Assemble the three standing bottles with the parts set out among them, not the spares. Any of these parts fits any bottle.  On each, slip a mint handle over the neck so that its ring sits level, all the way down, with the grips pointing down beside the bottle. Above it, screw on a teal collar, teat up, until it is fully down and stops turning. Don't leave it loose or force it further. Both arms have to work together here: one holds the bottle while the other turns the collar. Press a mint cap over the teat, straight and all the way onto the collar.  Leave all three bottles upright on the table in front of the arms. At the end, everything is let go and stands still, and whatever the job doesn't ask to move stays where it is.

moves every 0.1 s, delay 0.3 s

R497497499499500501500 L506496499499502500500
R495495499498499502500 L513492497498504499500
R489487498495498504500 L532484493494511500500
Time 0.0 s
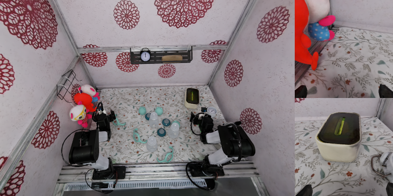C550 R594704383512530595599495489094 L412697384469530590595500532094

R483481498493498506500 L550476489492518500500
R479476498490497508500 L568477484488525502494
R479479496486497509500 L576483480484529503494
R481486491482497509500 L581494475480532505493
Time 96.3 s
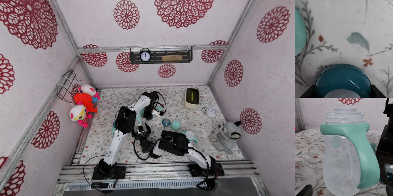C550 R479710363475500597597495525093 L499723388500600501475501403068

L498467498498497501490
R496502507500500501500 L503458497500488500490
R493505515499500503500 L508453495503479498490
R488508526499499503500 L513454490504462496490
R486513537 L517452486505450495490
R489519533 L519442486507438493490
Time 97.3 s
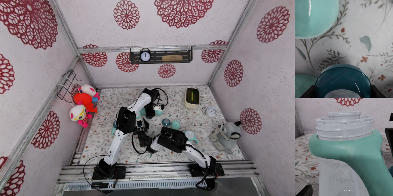C550 R476710374476499597597500524093 L501713385500600499534499406068

R496510501 L502438483506423492490
R497511501 L497442482505423492490
R497511501 L494445481504423492490
R498510501499500499470 L487449482504423492490
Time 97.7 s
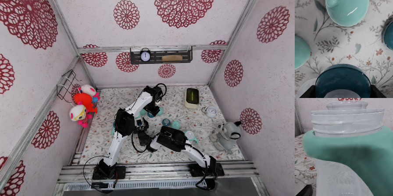C550 R475711375474499597597500526093 L502699380503600504591499459068

R499505500500500499470 L481452482504423492490
R499500500500500500484 L473459484502424493490
R500500500500500500489 L468465487501424494490
R500500500500500500489 L463472494501427494490
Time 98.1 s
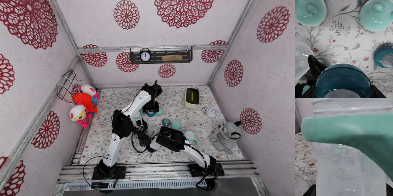C550 R474713375474500596596499526076 L499691375504600506595494530068

R500500500500500500489 L459477496500430495490
L468478498501445496490
L479478499503458496490
L488478497504474498490
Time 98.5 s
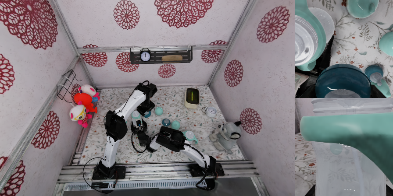C550 R474713375473500596596498527076 L488688372503600504555495584068

R502500501 L490480495504484500490
R503500501 L490480494504491501490
R503500501 L490480494504494501490
R503500501 L490479494504496501490
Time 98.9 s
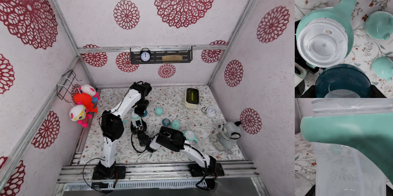C550 R473713375472500596596498528076 L486688373505600504532494595068

R503500501 L490479494504497502490
R502500501 L490481494504497502490
L494487496503499502490
L498495499
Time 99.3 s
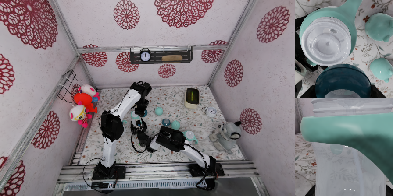C550 R474713375473500596596498527076 L485685372504600506528493596068

hold
L503503502
L503503502
L503503502
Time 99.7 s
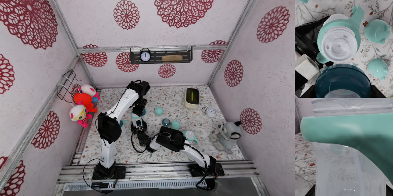C550 R474713375474500596596499526076 L483682371503600508527491596068

L503503502
L503503502
L503503502
L503503502
L503502502
L503501502
L502499502
L501498501
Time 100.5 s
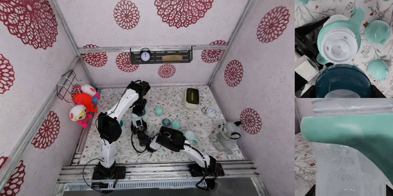C550 R474713375474500596596499526076 L483683371502600508527492596068

hold
hold
hold
L496501501499498500508
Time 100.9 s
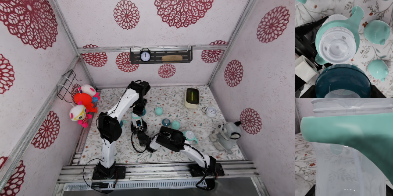C550 R474713375474500596596499526076 L483683372503600508527491596068

L491503501497495500500
L483507503495491501500
L473510505492487502500
L471512505492487502500
L473511503493490502500
L483509500496494501500
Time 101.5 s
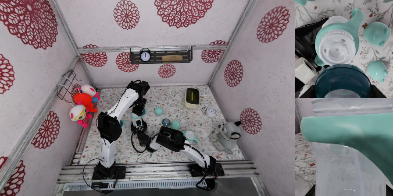C550 R474713375474500596596499526076 L479684374502600506521494598068

L489509498497497500500
L493515497497498500500
L496517497
L498519497499504500500
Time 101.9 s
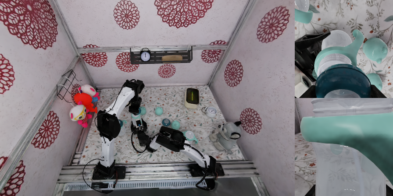C550 R474713375474500596596499526076 L475686375500600504516496599068

L500521500500509499500
L500512501500525499500
L499510499499540500500
L499510499499542500500
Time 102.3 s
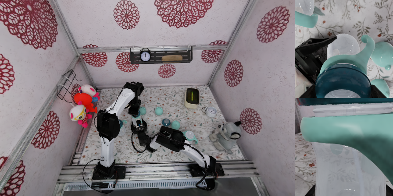C550 R474713375474500596596498526076 L473690373499600501518499598068

L500509500499538500500
L500507500499525500500
L500506500499515500500
L500506500499507500500
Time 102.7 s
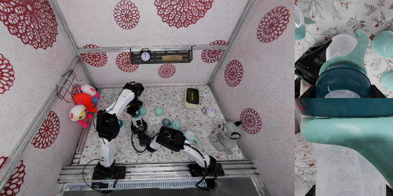C550 R474713375474500596596498526076 L473691374500600501554499584068

L500506500499503500500
L500506500
L500506500
L500506500
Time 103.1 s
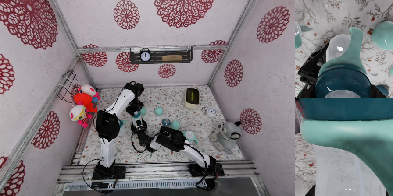C550 R474713375474500596596499526076 L473691374500600501561499579068

L500505500
L500505499
L499504499
L499504498
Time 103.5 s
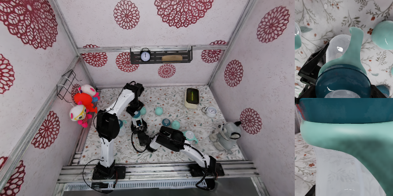C550 R474713375474500596596499526076 L473691374500600501562499579068

L499504498
L499504498
L499504498
L499504499
L499504498
L499504498
L499504498
L499504498499508500500
L499504498499516500500
L500504498499534500500
L499503498498548501500
L499503498498559501500
L500504499498565501500
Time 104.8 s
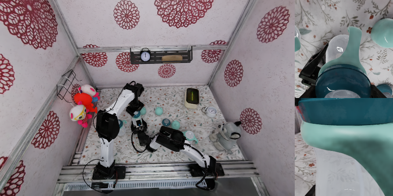C550 R474713375474500596596499526075 L473691374500600501575499566068

L500504499499566501500
L500504499499567501500
L500504499499564501500
L500503498498562501500
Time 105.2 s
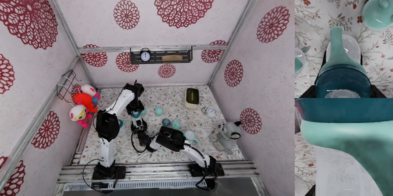C550 R474713375474500597597498526075 L473691375500600501599499516068

L500503498498560501500
L500503498498560501500
L500502499499560501500
L500502499499559501500
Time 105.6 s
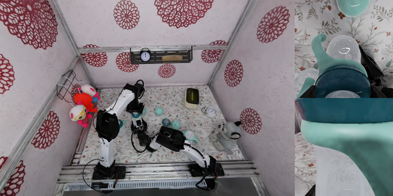C550 R474713375475500597597498525075 L474692376501600501593499463068

L499502498499550501500
L499502498499542501500
R498500499 L498502498499532502508
R498500499 L497501497499523502500
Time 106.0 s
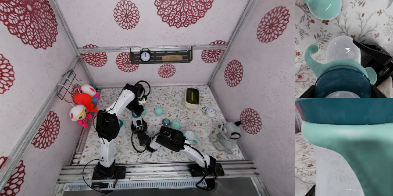C550 R475713375475500597597499525075 L475692376502600500571499429069

R498500499 L497501497499515502514
L497500497499511502508
L497496498499507501500
R504500500 L498490500500503501500
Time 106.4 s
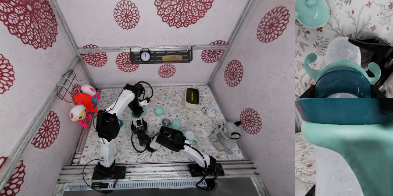C550 R474713375474500597597499526075 L475692376501600500553500415074

R505500501 L498475501503501499500
R505501501 L498461503506499497500
R504500501 L498442502517493490500
R504500500 L496428499527487484500
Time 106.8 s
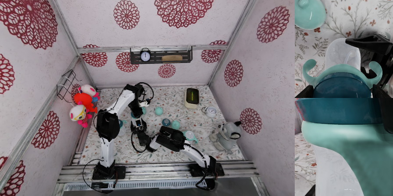C550 R473713375472500596596499528075 L475692376500600500547500412077

R504500500 L488423503535476477500
R504500501 L483422513541466471500
R503500501 L484444524535467474500
L489466531528472478500
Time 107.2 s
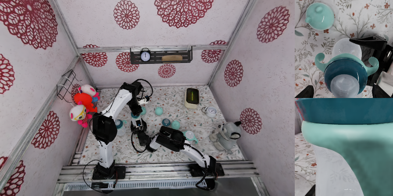C550 R474713375472500596596499528075 L472676374510597522557512419077

L498480529518482485500
L501485521512489490500
L501479514510493493500
L500480509508495494500
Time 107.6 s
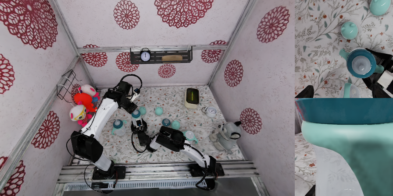C550 R474713375473500596596499527075 L467670379517588545576517438077

L499482506506495495500
L499483505506496496500
L499484504505497497500
L499485502505498497500
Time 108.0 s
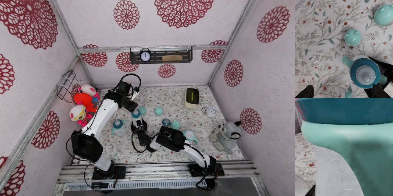C550 R474713375474500596596499526075 L468669381518586548578517440077

L499488501504499498500
L500491501
L501496501
hold
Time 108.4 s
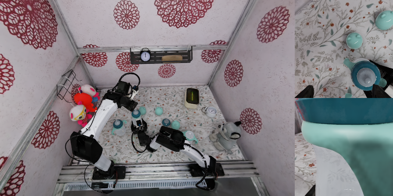C550 R474713375474500596596499526075 L467666382519583552581517443077

hold
hold
hold
L500503500
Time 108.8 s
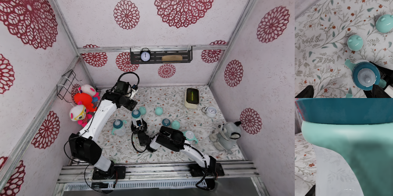C550 R474713375474500596596499526075 L467664382519582553581518444077

L500503500
L500503500
R499500500500500500514 L500503500
R499499500 L500503500
R499498500500500500516 L500503500
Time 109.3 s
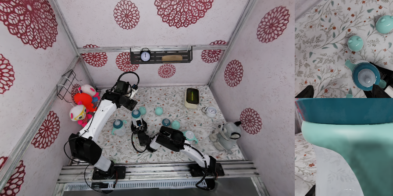C550 R474713375474500596596499526077 L467664382519582554581518444077

R499496500500500501506 L500503500
R499493500 L500503500
R499491500501500504500 L500503500
R500487497502500505500 L500502500
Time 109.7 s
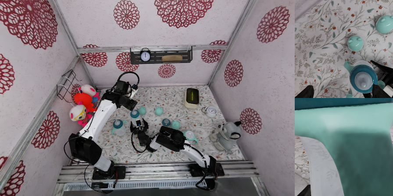C550 R474715375474503597596496526093 L467664382519582554581518444077

R501484494502500506500
R503480488503500507500
R503475481503499508500
R503472474504499509500
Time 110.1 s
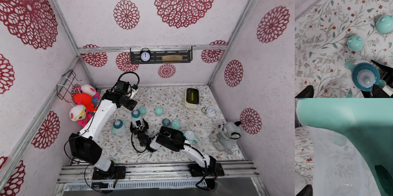C550 R475716375474503597596495526093 L467664382519582553581518444077

R503468471504500510500
R505466470503500509500
R507467470503501508500
R508461474501500505500
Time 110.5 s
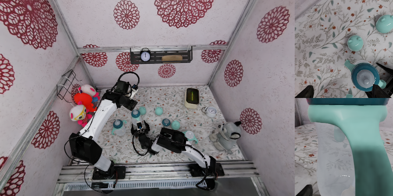C550 R477713366473503596596495527093 L467664382519582553581518444077

R507457477500500502500
R511463479494494492500
R513472479489489483500
R519489482484484474500
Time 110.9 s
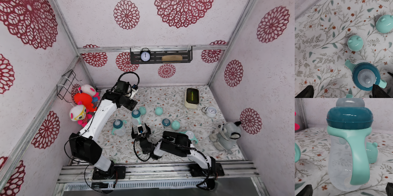C550 R480704358471503596596494529093 L467664382519582553581518444077

R520502485481481469500
R526516491479480464500
R532524498478480461500
R537528503477480460495
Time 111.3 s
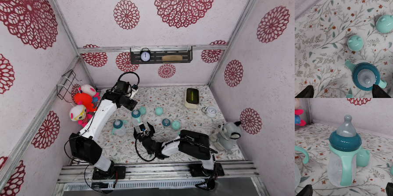C550 R485694353463518591590482540093 L467664382519582553581518444077

R538528504476479459495
R537523507475477461494
R536515509474475463500
R539512510473473466500
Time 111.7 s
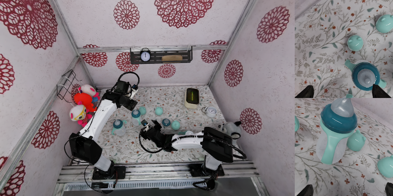C550 R498699356463550579572462558089 L467665382519583553581518444077

R541512508471471467500
R542516507469469469500
R543522505466468469500
R546525503463468471500
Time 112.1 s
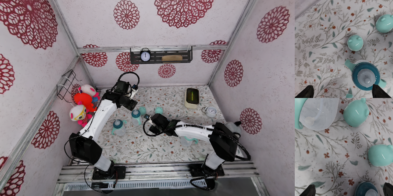C550 R512700364473577558546458578086 L467665382519583553581518444077

R547522501462469473500
R539517496466473479500
R531513490471478485500
R519509484479484491500
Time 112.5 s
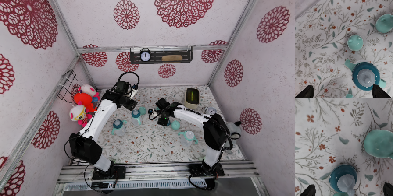C550 R526704373489596527516474595086 L467665382519583553581518444077

R509505483486489496500
R502503487491493499500
R498503492494496500500
R497503495495497501500
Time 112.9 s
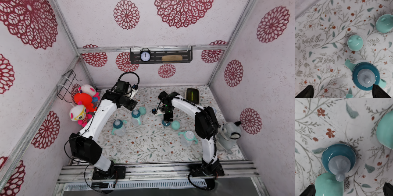C550 R534707373500600508499492600086 L467665382519583553581518444077

R496503497496498501500
R497503498497498501500
R497503498
R499502498
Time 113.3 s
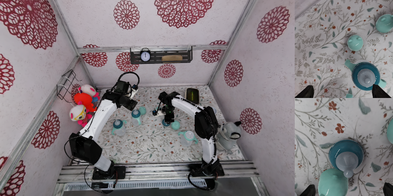C550 R534707372500600504496496600086 L467665382519583553581518444077

hold
hold
hold
R498506505502501501500
